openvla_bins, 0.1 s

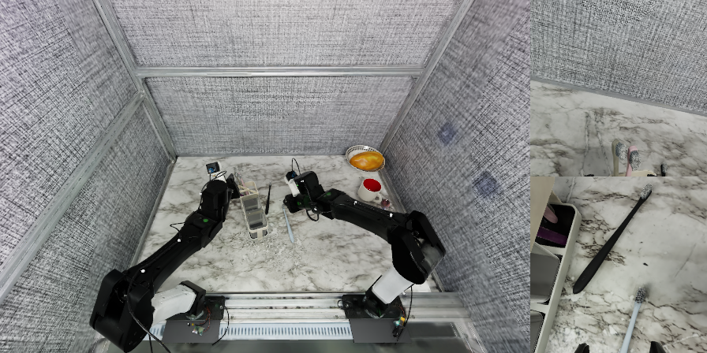R 97 98 865, -40 9 91, 87 -28 41, 33. L -138 5 783, 3 -59 81, 97 -19 -18, 29. Camera 853, -1 -65 -76

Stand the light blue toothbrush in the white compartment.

127 130 133 119 135 127 93 120 129 123 132 136 133 83
